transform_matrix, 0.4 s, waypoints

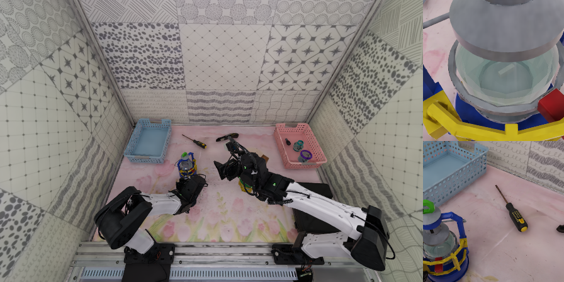R 298 2 271, 75 54 -38, 59 -81 0, 85. L 316 180 65, 83 20 -52, 20 -98 -6, 23. Camera -112 59 886, 63 0 -77, 1 -100 1
right matrix: 0.304 0.585 0.752 0.298 0.224 -0.811 0.540 0.002 0.926 0.004 -0.378 0.271; gripper: 0.085
left matrix: 0.520 0.195 0.831 0.316 0.053 -0.979 0.197 0.180 0.852 -0.059 -0.520 0.065; gripper: 0.023

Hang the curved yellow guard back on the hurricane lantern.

right matrix: 0.305 0.586 0.751 0.298 0.226 -0.810 0.541 0.002 0.925 0.005 -0.380 0.270
left matrix: 0.499 0.214 0.840 0.299 0.057 -0.975 0.215 0.177 0.865 -0.060 -0.498 0.084; gripper: 0.024
